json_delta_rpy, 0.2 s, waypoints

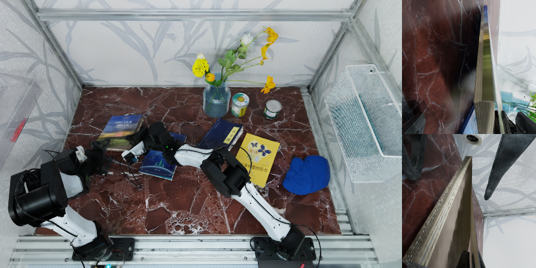R 403 274 78, 30 93 -23, 31 13 94, 2. L 359 353 55, 84 -33 -43, 40 -15 90, 90. Camera -92 -20 921, 52 0 -85, 0 -100 0

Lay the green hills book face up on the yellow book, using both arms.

{"right": {"position": {"x": -0.3, "y": 1.7, "z": 6.5}, "rotation": {"roll": 0.4, "pitch": -1.3, "yaw": 0.3}, "grip": 0.00}, "left": {"position": {"x": 0.0, "y": -0.4, "z": 0.6}, "rotation": {"roll": -0.2, "pitch": -0.3, "yaw": -0.3}, "grip": 0.98}}
